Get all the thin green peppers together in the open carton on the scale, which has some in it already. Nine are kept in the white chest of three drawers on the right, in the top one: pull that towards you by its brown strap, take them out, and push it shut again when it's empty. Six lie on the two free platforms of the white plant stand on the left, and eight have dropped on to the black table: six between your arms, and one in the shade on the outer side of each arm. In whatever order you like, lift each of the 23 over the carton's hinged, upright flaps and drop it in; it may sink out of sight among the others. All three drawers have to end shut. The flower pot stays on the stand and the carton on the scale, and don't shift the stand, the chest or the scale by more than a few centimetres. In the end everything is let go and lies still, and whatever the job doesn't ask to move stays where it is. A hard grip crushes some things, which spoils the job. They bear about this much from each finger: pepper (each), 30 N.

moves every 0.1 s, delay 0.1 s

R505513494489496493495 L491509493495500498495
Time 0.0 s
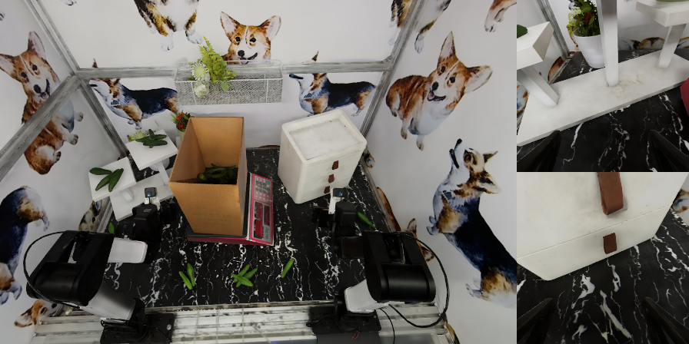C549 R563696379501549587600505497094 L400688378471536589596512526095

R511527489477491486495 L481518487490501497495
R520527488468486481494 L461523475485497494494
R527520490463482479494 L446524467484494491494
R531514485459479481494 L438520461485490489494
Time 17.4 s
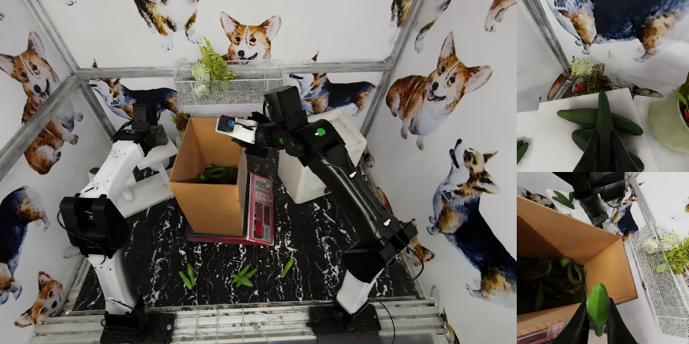C549 R478604376425544549518442580019 L397645421464560572589499546015

R455483494471506529500 L500498499
R470481496480504522500 L500497499
R477474496489502518500 L500498499
R485468495497500515500 L500498500
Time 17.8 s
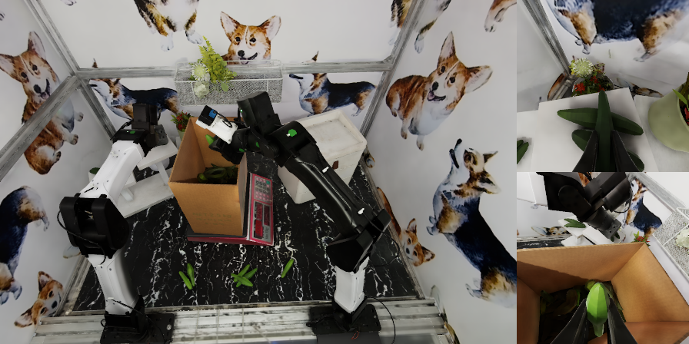C549 R465610375421546541532474591019 L397645421464560572589499546015

R490466494502499512500 L500498500
R493466494504499511500 L500498500
R493466495506498510500
R493467495506498510500 L500498501
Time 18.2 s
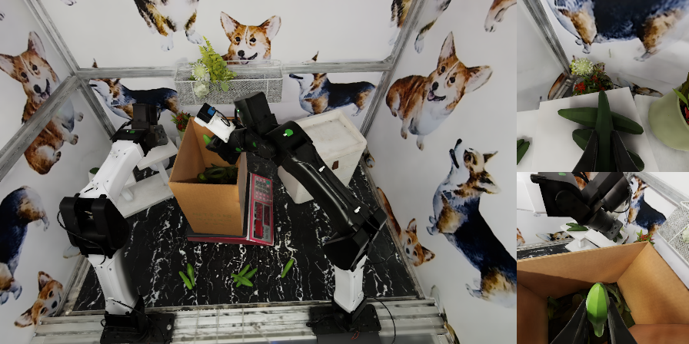C549 R464610375420546540535481592019 L397645421464560571589499546016

R494467495506498510500 L500498501
R494470496506498509500 L500498500
R497476497505499507500
R499484498504499504500
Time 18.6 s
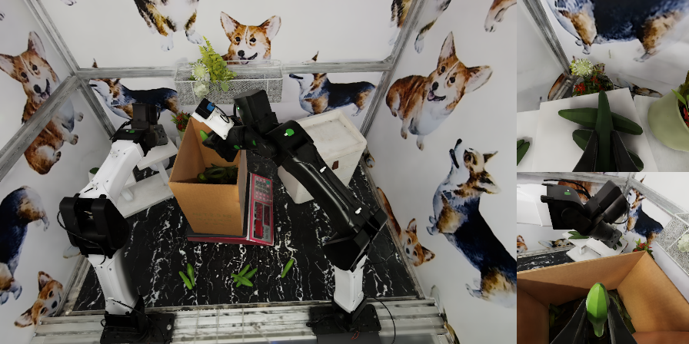C549 R462605374417540540535480592019 L397645421464560572589499546016

R501491498
R502495498
R502497498
R502499499
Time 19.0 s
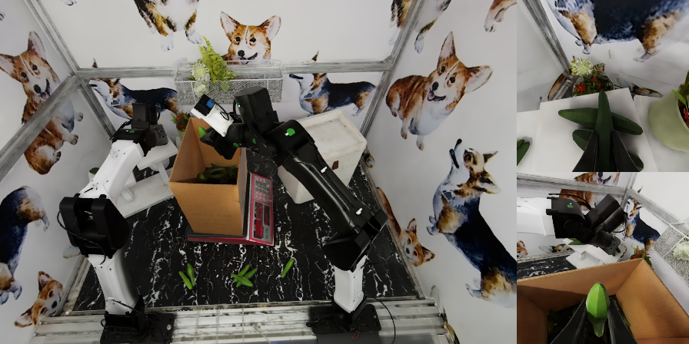C549 R461603374416537540535479592019 L397645421464560572589499546016

R502499499
R502499499
R502499498
R502499499
R502499499
hold
R500502500
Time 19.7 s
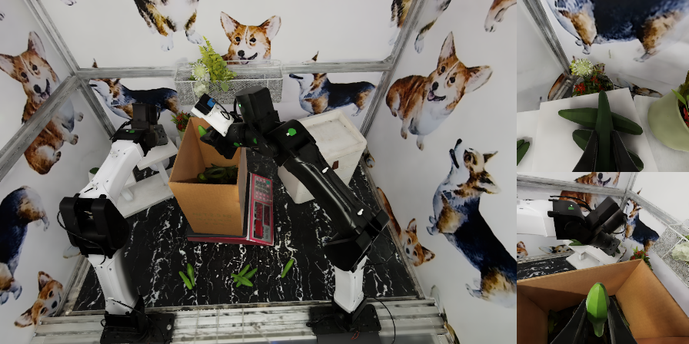C549 R462602373416536540535479591019 L397645421464560572589499546016

R500502500
R500502500
R500502500499500499521 L504491495501502499500
R500502500499500499521 L508482489501504498500
R514506496488508501513 L519462480504509496500
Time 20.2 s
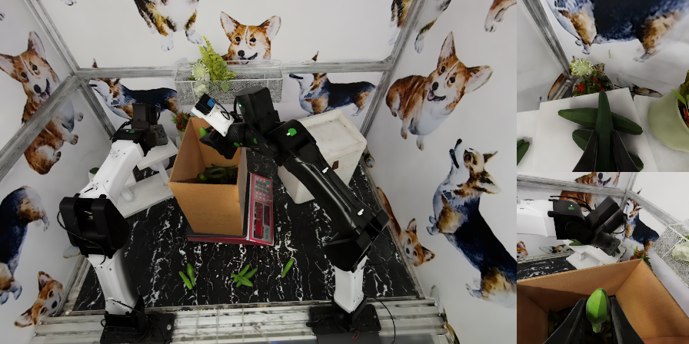C549 R462601373416536540535479591032 L397644421464560572589499545016

R527511493477515503500 L530443472508514493500
R549515486465526507500 L542427465512520491500
R565514482458534510500 L551422462514524490500
R576518479455540513500 L561430462514528492500
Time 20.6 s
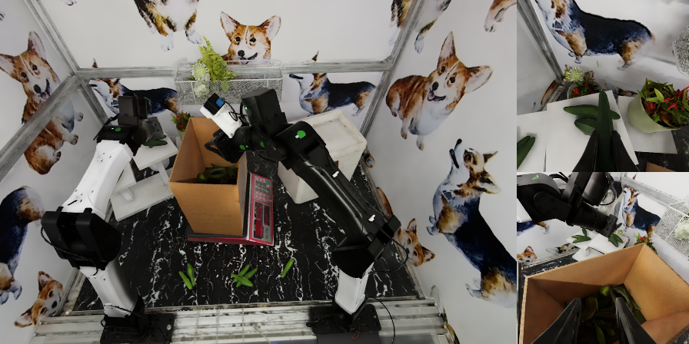C549 R472603367421543543549502587039 L405623412479551583594486532016

R578523479455543514500 L566439463513530495500
R571543477454544511500 L573453464510532501500
R562558477454543509500 L577463464509533505500
R548577478455539503495 L583478465506535508500
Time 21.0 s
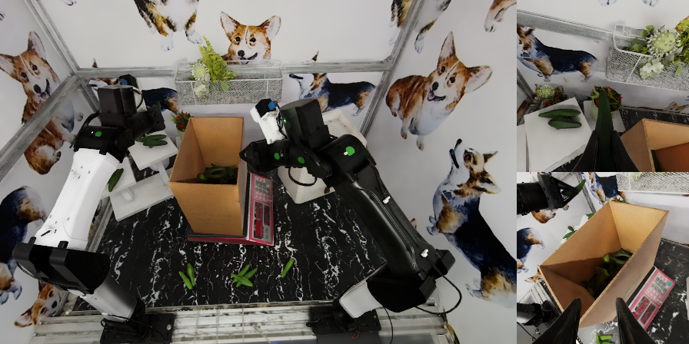C549 R493606358432552552572535560039 L422605402502540592598481506016

R539588479456536499495 L584488465504535509500
R530593479458533495495 L576499470501531508500
R526594479461531493500 L568505475499527507500
R523592477465530491500 L551507482498520505500
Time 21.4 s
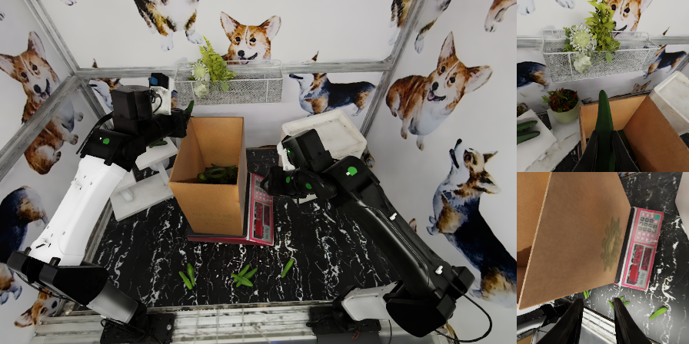C549 R504630350450574544586549515033 L447600394530536588595488473016

R521590474468529490500 L540505488498514503500
R521588472471528488500 L525504494498509502500
R522587472473529487500 L516505499498505502500
R522585472476528485500 L509506500498504502500
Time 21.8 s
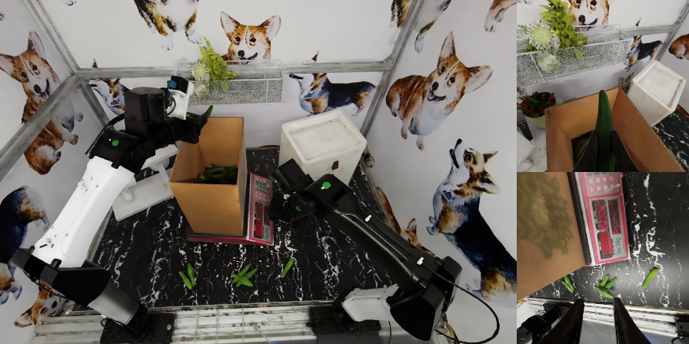C549 R510658341469591526591537479033 L457600390540537584591490461016

R521584473479527484500 L508505501499503501500
R520576475483523484500 L508504501499503501500
R520570477485520484500 L508504501499503501500
R519553480489514486500 L507504501
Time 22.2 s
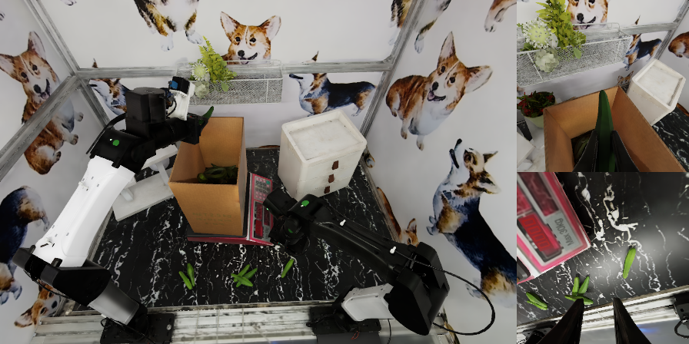C549 R516684330489599508587514452033 L458601390541538583591490460016

R519541483491509488500 L506503500
R516526488494506491500 L503500499
R513517493496504492500 L501498499
R511512495497503493500 L499498500
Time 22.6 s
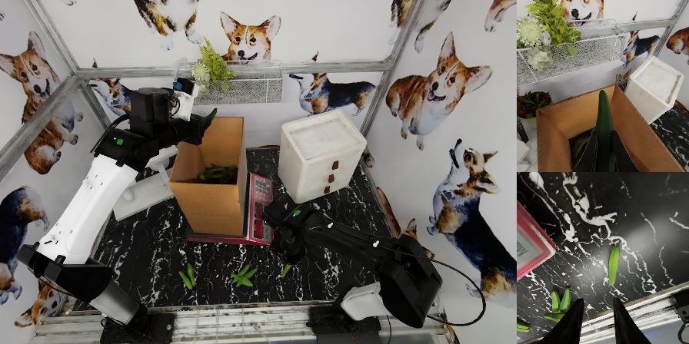C549 R518691327494600503585507447033 L460602390542539582590490458016

R511511495497503493500
R512511494497502493500
R512511494497502492500
R511510494497502493500
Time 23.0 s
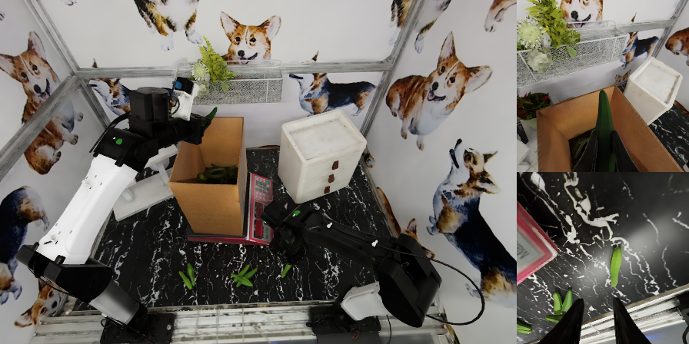C549 R518692327494600504584507446033 L460602390542539582590490458016

R509506495498501495500
R507502496498501497500
R504500497
R502499499
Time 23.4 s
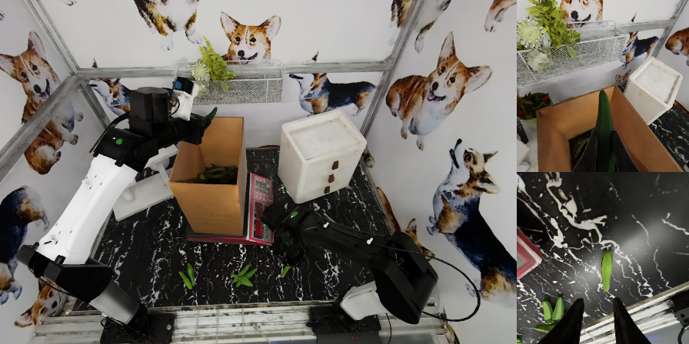C549 R520694326499600502584502445033 L460602390542539582590490458016

hold
hold
hold
hold
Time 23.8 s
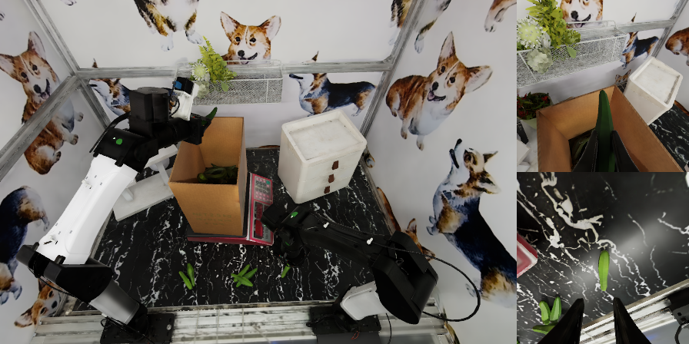C549 R521694326500600501583500445033 L460602390542539582590490458016

R498510507503501503500 L500501500500500500533
R496521512505502505500 L500500500500500500533
R498535510505502505500 L484502506496490496519
R498542509504502504500 L468504513493481492500
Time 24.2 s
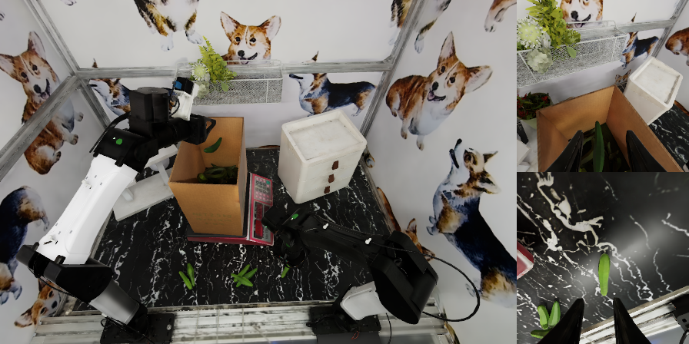C549 R521698326499600502583502444033 L460602390542539582590490458047

R499536505502501502500 L445508522489468486500
R500527503500501500500 L425510529487458481500
R499514504 L414516531486451476500
R499508504 L411523529485448473500
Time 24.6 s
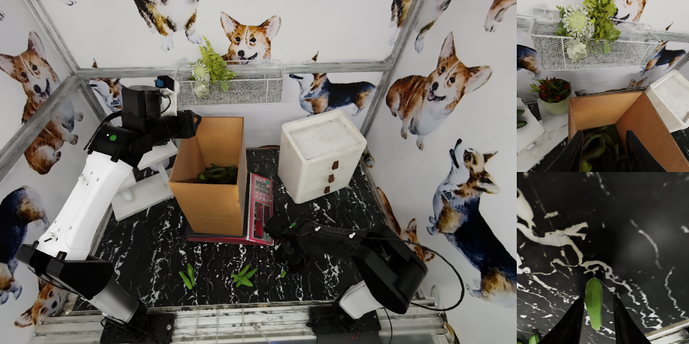C549 R523709325501600500582499443033 L445604396524543587596476485047

R499504503502500502495 L413535524485445474500
R499503502502500501495 L415545521485444477500
R499502502501500501494 L427556516486443480500
R500502502501500501494 L437562513488443483500
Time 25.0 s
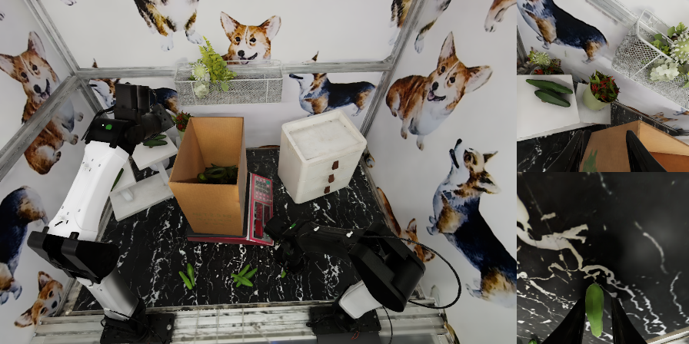C549 R523710325500600501582500443028 L419615404490554583581456538047

R500501502501500501494 L454557509492450487500
R499501502501500501494 L465550506496456491500
R500501502501500501494 L475534503498468495500
R499501502501500501494 L484522502500478498500
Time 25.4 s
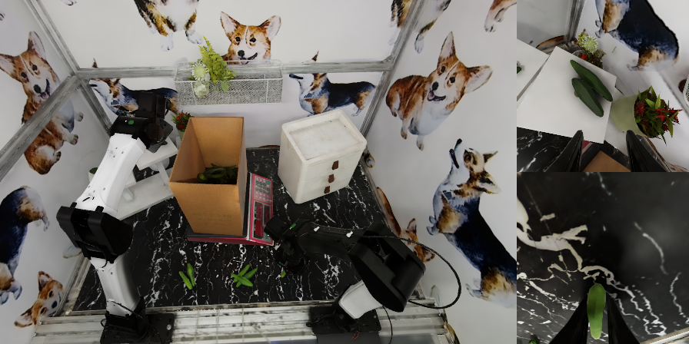C549 R523710325501600500582500443018 L407636410462567564547454576047

R499501501501500501494 L489508500501486500500
R500501501500500501494 L491501497501491502500
R500501501500500501494 L492499496500493502500
R500501501500500501495 L493499496500495503500
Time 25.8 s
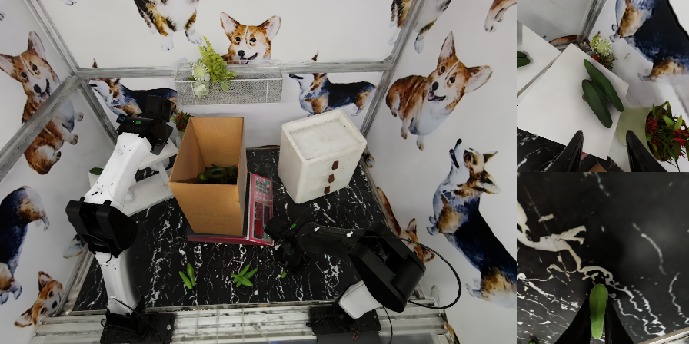C549 R523710325501600500582500443015 L405639410458567561540453579047

R499501501501500501495 L494499497499496503500
R499501501501500500507 L494500497499496503500
L496501497499497502500
L497502498
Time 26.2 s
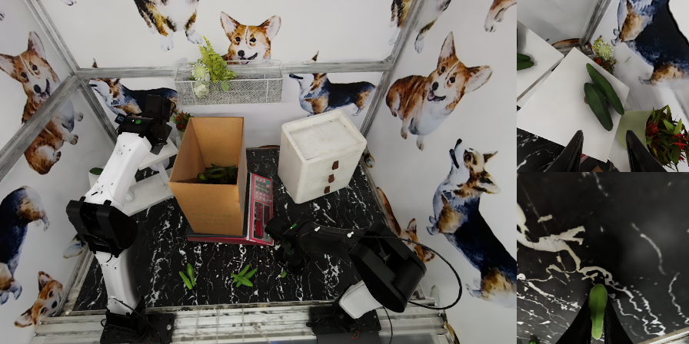C549 R523710325500600500582500442014 L404638410455566560538453580047

L499502498
hold
hold
hold
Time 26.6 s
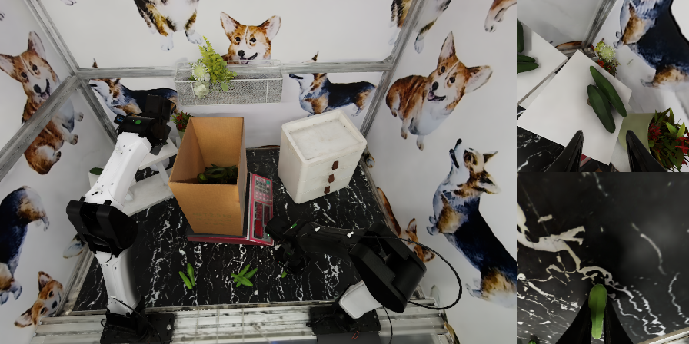C549 R523710325500600500582500442014 L403638409454566559537454580047

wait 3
R504489496498497498500 L498507510501501500500
R509478491496494496500 L496514520504501499500
R504456497499488498500 L493526527503501499500
R498436505504484501500 L493534531
R488419516511479506500 L491530526500501500500
R485414519515475507500 L492523518500500500500
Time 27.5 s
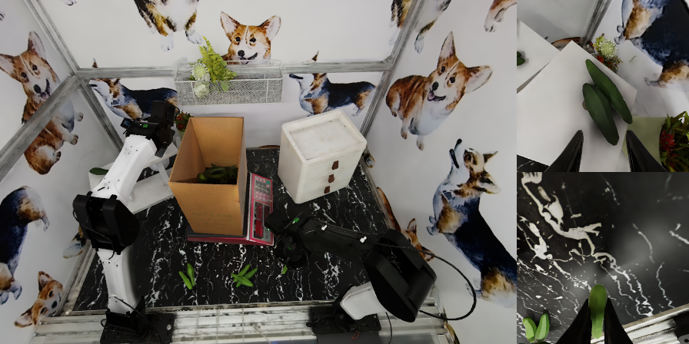C549 R522699327497600504587505451014 L403647415453566559538455581047

R485414519518473507500 L495511511
R484414520521472507500 L496510507
R484414520524473507500 L496510505499501499495
R483412520527473507500 L496510503498501499495
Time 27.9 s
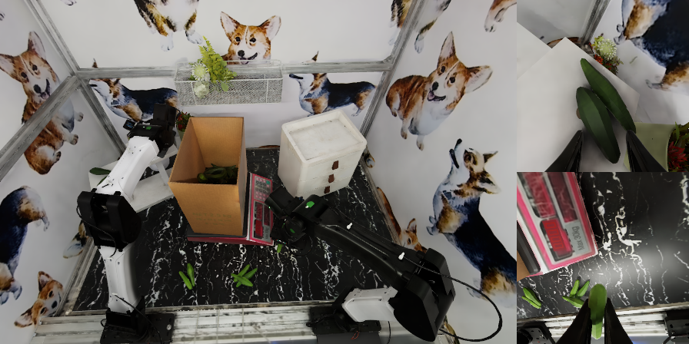C549 R514670337480595525594526479014 L402649418452564560537453580046

R482409520530474506500 L496509503498501499494
R482407519531475506500 L496509503498501499494
R481405518533476505500 L496508503498501499494
R480404517534477505500 L497508502498501499494
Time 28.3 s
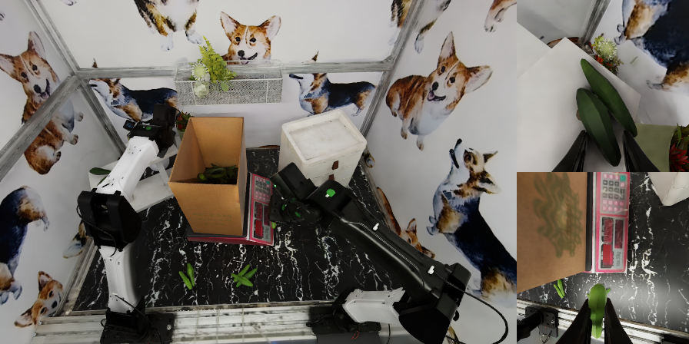C549 R509647345466583544593535505014 L401650418452565560537453580038

R479403516536479505500 L499507501498501499494
R476402517537480505500 L500507501498501499494
R471403518538482505500 L501506500498501499494
R467401519538484506500 L501505500498501499494
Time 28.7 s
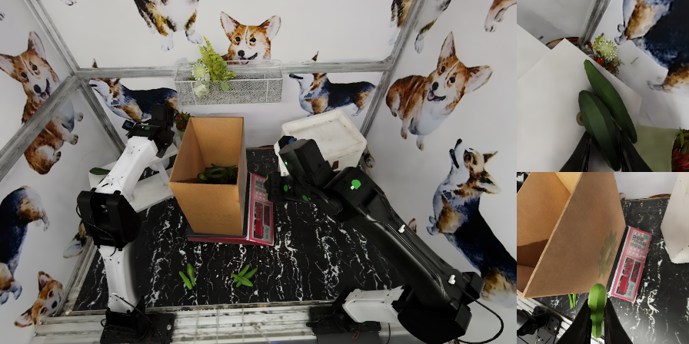C549 R503620351451563561587534535014 L400650418453565560537453580030

R456409520535484508500 L502505500499501499494
R447416521532484509500 L501504499499501500494
R435447521523484505500 L501504499499500500494
R427474520516484502500 L501504498498500500494
